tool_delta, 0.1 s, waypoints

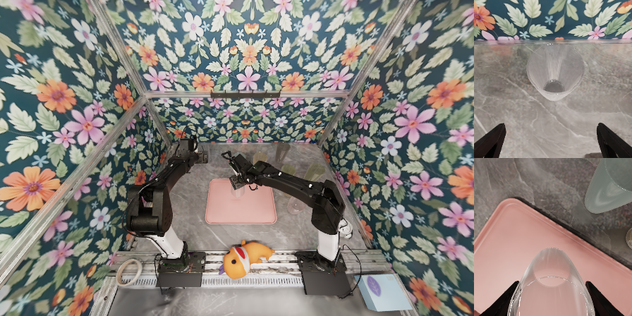R 4 668 391, -27 88 39, 85 2 53, 63. L -229 640 541, 2 68 74, 100 0 -2, 92. Camera 803, 0 78 63, 100 0 0

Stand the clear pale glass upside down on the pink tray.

R484508507497495500490 L498499501501499500501
